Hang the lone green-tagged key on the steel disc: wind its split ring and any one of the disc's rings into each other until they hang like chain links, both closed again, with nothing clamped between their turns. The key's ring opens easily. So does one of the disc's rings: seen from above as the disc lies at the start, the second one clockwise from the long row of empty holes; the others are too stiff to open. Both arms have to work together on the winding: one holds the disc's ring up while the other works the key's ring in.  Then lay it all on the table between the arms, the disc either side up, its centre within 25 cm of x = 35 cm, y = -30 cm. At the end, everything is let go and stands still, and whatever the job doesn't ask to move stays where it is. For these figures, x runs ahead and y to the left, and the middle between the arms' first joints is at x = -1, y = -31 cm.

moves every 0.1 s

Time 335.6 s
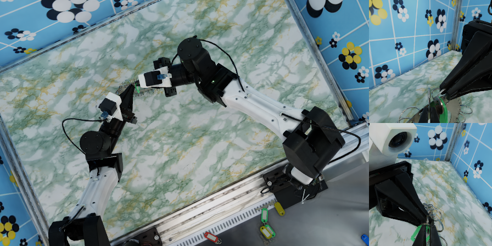C587 R465660284405526486480480596003 L461664284542502591591499458002

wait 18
R499501500
R497501501
R496500502
R495500502
R494497502
R494496503
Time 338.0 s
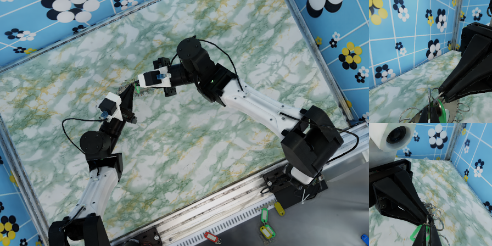C587 R465661285405527486480481596003 L461664284542502591591498458002

R495496503
R496497502
R496496502
R496496502
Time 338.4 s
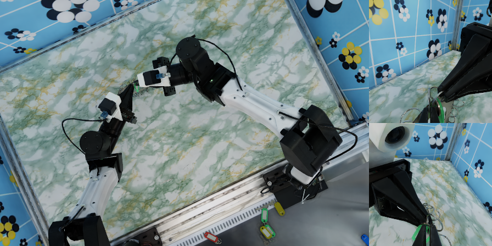C587 R464661285405527485480481596003 L460664284541502591591499459002

R497496503
R498497502
R499498501 L502500499
R499498501 L502500499
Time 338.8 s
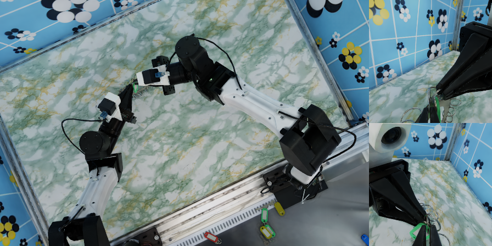C587 R464661286405527486480481596003 L460664284541502591591499459002

R499498500 L502500499
R500498500
R499498500
R499498500
R500498500
R500498500
R500498500
R500498500
hold
R500498500
R500498500
hold
R500497501
R500496502
R500495503
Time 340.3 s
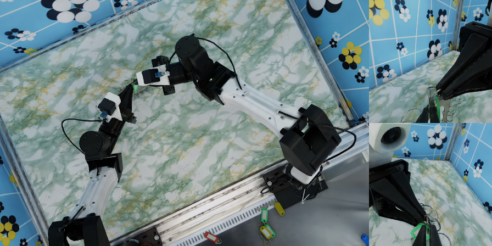C587 R464661286405527486480481596003 L460664284541502591591499459002

R501494504
R501494505
R501494506 L501502500
R501494505 L501502500
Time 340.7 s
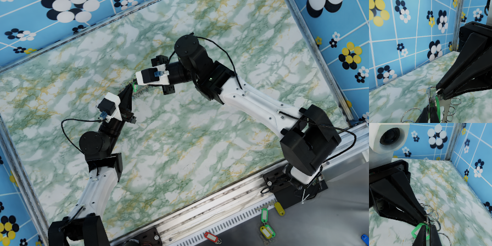C587 R464660286405527485480482596003 L460664284541501591591499459002

R500494504 L502502500
R500495503 L502502500
R500496503 L502502500
R500496503 L502502500
R501496504 L502502500
R500496503 L502502500
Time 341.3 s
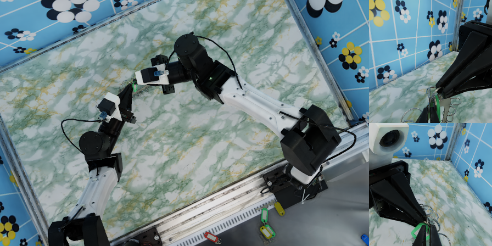C587 R464660286405527485480482596003 L460664284541501591591499459002

R500496503 L502502500
R500496503 L501502500
R500497503 L501502500
R500499502
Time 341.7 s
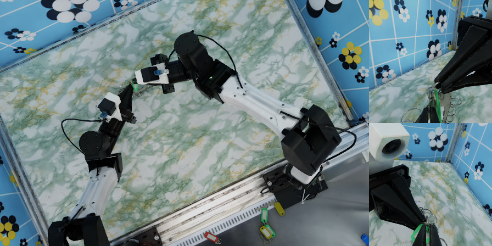C587 R464658286405526484479482596003 L460664284541502591591499459002

R501502503
R501502503
R501502503
R501502503
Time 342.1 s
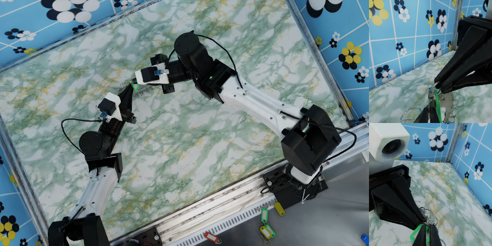C587 R464658286405526484479482596003 L460664284541502591591499459002

R501502503
R501502502
R501502502
R501502502
R501502502
R501502503498502501498
R502502504496503502498
R502502504493504503498
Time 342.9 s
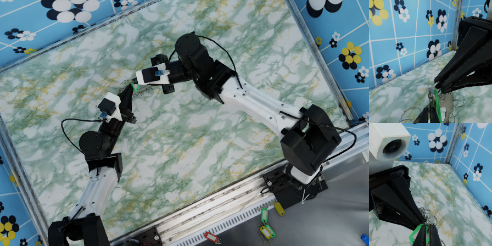C587 R464658286404524484479481596003 L460664284541502591591499459002

R503502505491504504498
R503503505489505504498
R503503506489505503498
R503503506486506505498
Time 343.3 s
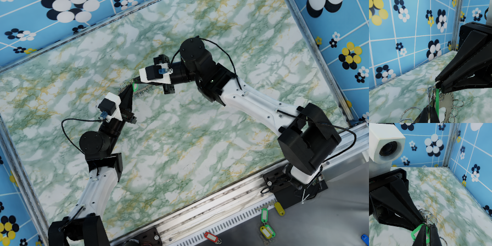C587 R464659286403519486483487598003 L460664284542502591591499458002

R503503505482507506498
R503504505480508507498
R502504505478508506498
R501504505477509506498 L498500500
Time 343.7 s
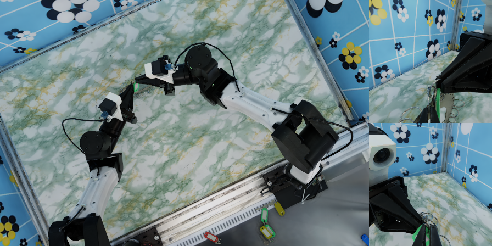C587 R465659287401509489489500599003 L461664284542502591591498458002

R501505505476509506498 L498500500
R500506504476509506498 L498500500
R499507501476508505498 L498500500
R498506500476507505498 L498500500
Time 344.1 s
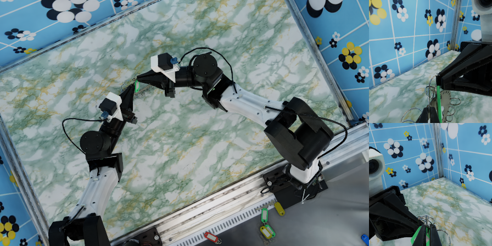C587 R466659288400500496496517598003 L461664284542502591591498458002

R498506500475507504498 L498500500
R498506500480506502498 L498500500
R497506499486504500498 L498500500
R497506499491503499498 L498500500
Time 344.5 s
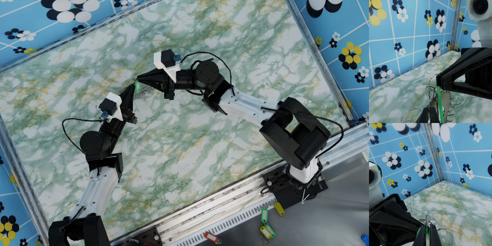C587 R466659288400496500499531595003 L461664284542502591591499458002

R497507499493502498498 L498500500
R497508499494502498498 L498501500
R497508499494501498498 L498502500
R498508499495501498498 L498502500
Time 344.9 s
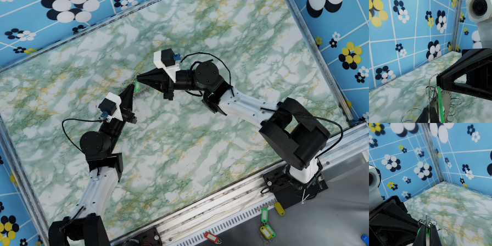C587 R466659288400495502500533594003 L461664284542501591591499458002

R498508499496500497498 L499502500
R499508499497500497498
R499508499498500497498
R500507499
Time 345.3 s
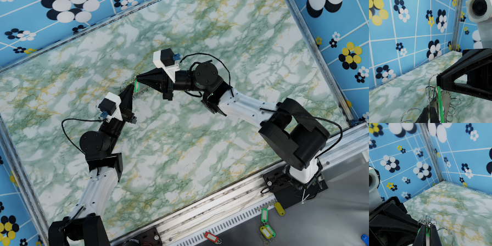C587 R465659288400496503501535594003 L461664284541502591591499459002

R500507499
R500506499
R500505499
R500504499 L500498500
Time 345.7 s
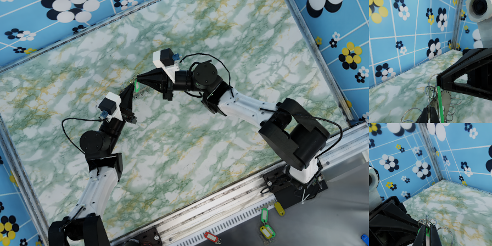C587 R465660288400497503501536593003 L461665284541503591591498459002

R500503499 L500497500
R500503499 L501497500
R500502499 L501497500
R500502498 L501496500
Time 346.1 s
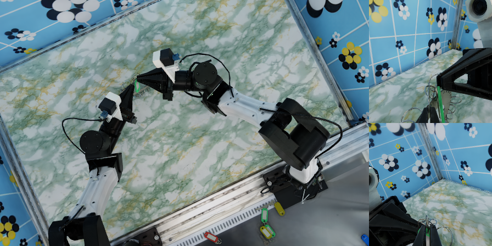C587 R465660288400497503502536593003 L460665284541503591591498459002

R500502498 L501497500
R500501499 L500496500
L501496500
L501496500
L501496500
R500499498504500498498 L501496500504500499499
R499498497507501496498 L501497500507500498499
R499496496510503494498 L501497500509500497499
R499492496512504494498 L502496500510501495499
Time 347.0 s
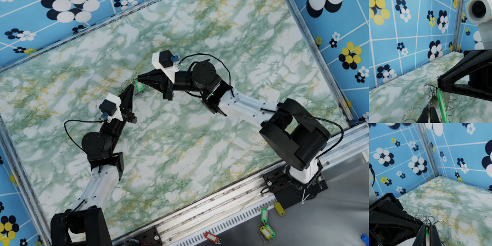C587 R466663289400502505505531595003 L460666285541499591591499459002

R498488494513504494498 L503493500511501495499
R498486493514504495498 L503491500512501495499
R498486494511502497498 L503490500509501496499
R499486495507501499498 L503490500506501497499
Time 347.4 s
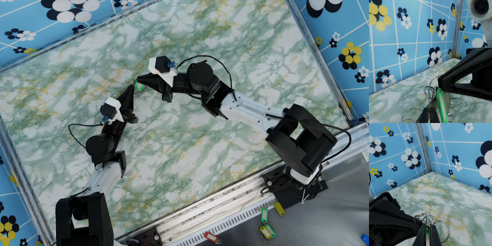C587 R465663288401508509511521597003 L460667285541491591591498459002

R499486495505500501498 L503489501504500498499
R499485496504500502498 L503489501504500499499
R499486496503500502498 L503489501504500499499
R499486496 L503490501504500499499
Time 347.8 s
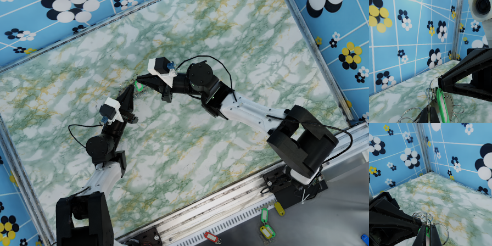C587 R465662288401508510511519598003 L460666285540489591591498459002

R499488496 L503492501503500499499
R499491496 L503495501
R499492498 L502500501
R500492499 L501503501
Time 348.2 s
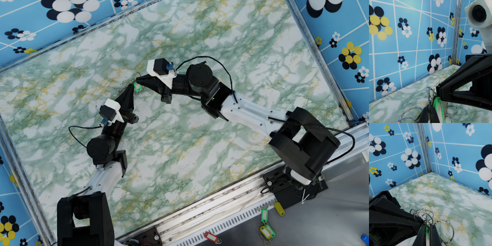C587 R465661287401509510512519598003 L461663285540485590591500459002

R500493500 L500504501
R500493500 L500504501
R500494500 L500504501
R500494499 L500504501
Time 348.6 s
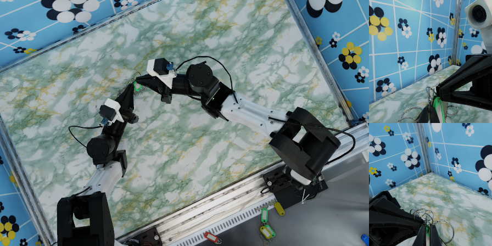C587 R465661287401509510512519598003 L461663285540485590591500459002

R500494499 L500505501
R500495499 L500505501
R500495499 L500505500
R500495499 L500505500
R500495499 L500505500
R500495499 L499504500
R500495499 L499503500
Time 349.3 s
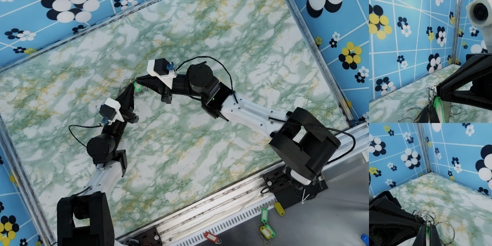C587 R465661287401509510512519598003 L461664285540486590591499459002

R500494500 L499503500
R500495500 L499502500
R499495500
R499495501
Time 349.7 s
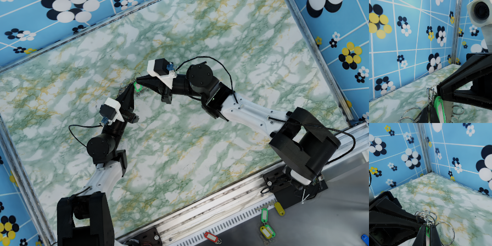C587 R465661287401508510511519598003 L461664285540486590591499459002

R500495501
R499495500
R499495500
R500494500498503502498
R500492500495507502498
R501491499493509503498
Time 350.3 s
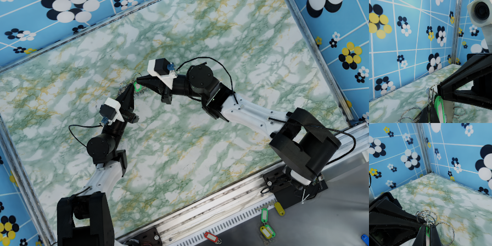C587 R465661287401508512513521597003 L461664285540486590591499459002

R500491500492510502498
R500492500495508502498
R500500501495505500498
R500501501497504500498
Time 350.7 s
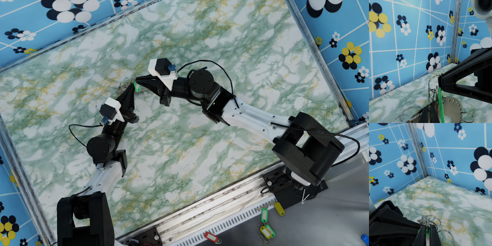C587 R465659287402507517518525595003 L461664285541486590591498458002

R500501500498503500498
R500501500498503500498
hold
hold
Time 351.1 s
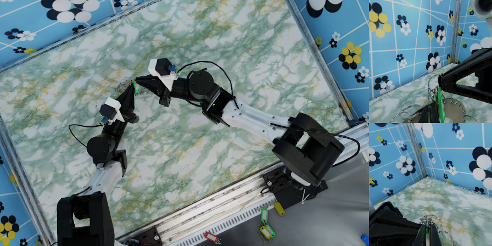C587 R465659287402506519520526595003 L461664285541486590591498458002

hold
hold
hold
hold
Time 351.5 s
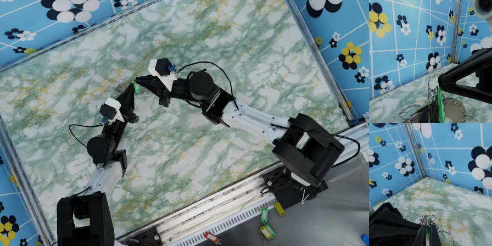C587 R465658287402507520521527594003 L461664285541486590591498459002

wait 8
L499500500500500500514
L499500500500500500509
L499500500500500500506
R500503499 L498499501
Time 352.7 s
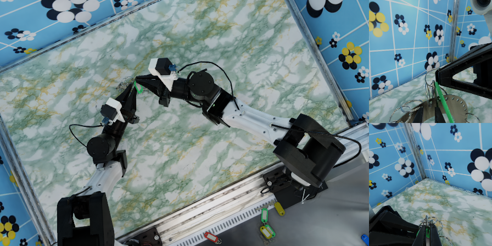C587 R465657287402506520521526594003 L462665285542487590590499457011

R499505500 L497499501
R499505500 L497499501
R499505499 L498499501
R499505499 L498499501498499501500
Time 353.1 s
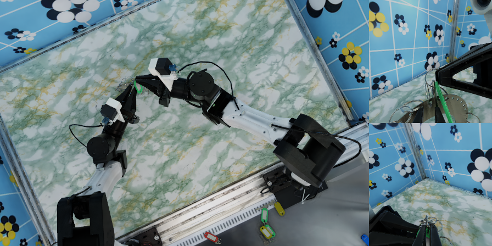C587 R465657287402506520521526594003 L462665285542487590590499457011

R499505499 L499499501497499502500
R499504500 L499498501497499501500
R499504500 L500494500
R500504500 L500491500
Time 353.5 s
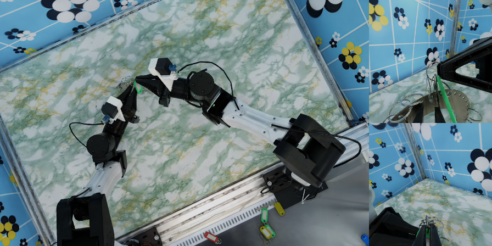C587 R465657287402506520521526594003 L462667285542491590590497457011

R500504500 L499491500
R500504500 L499491500
R500504500 L499491500
R500504500 L500494500
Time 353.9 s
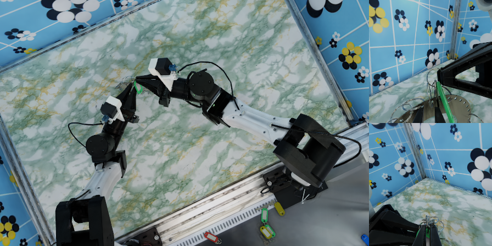C587 R465658287402506520521526594003 L461665285542490590591498458011

R500503500 L500497500
R500503500
R500502500
R500502500
